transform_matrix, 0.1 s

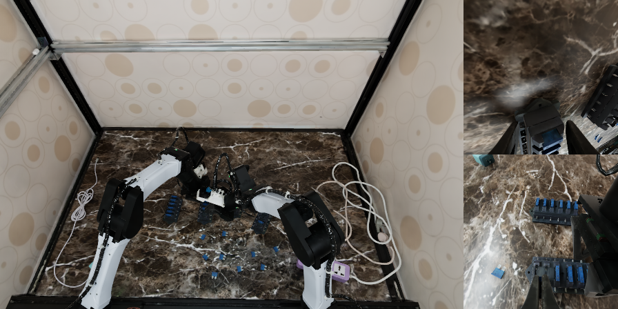R 331 3 73, 5 79 -61, 100 -6 1, 4. L 400 21 29, -13 -37 -92, -7 -92 38, 48. Camera -100 -74 929, 62 -1 -79, -2 -100 -1
right matrix: 0.027 0.998 0.055 0.331 0.614 -0.060 0.787 0.003 0.789 0.012 -0.615 0.073; gripper: 0.004
left matrix: 0.990 -0.067 -0.128 0.400 -0.111 -0.921 -0.374 0.021 -0.093 0.385 -0.918 0.029; gripper: 0.048

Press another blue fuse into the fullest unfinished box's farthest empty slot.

right matrix: 0.029 0.998 0.055 0.336 0.613 -0.061 0.788 0.012 0.790 0.011 -0.613 0.072; gripper: 0.000
left matrix: 0.990 -0.058 -0.128 0.400 -0.102 -0.922 -0.374 0.021 -0.096 0.383 -0.919 0.025; gripper: 0.037
